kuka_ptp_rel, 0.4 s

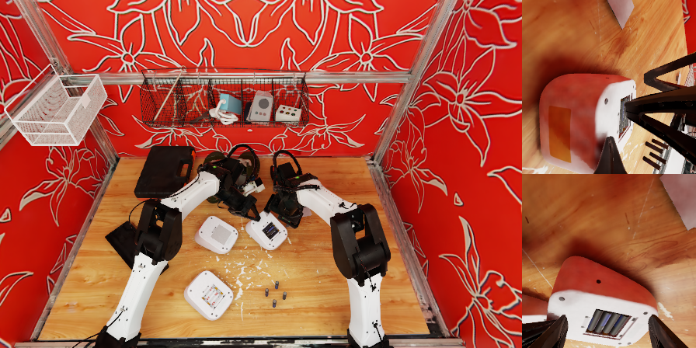R joints 23 118 91 -48 -10 48, 403 -107 67, 16 24 -96, -39 -87 -29, 71. L joints -27 145 127 -64 44 5, 407 -34 66, -22 -68 -70, -49 -55 68, 0. Camera -110 -45 873, 67 0 -75, 0 -100 0

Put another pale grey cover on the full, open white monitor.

R: PTP_REL {A1 -4.38, A2 -0.37, A3 -2.68, A4 6.77, A5 4.02, A6 -18.62}
R: GRIP(72.2)
L: PTP_REL {A1 0.00, A2 0.07, A3 0.14, A4 -0.08, A5 -0.03, A6 0.15}
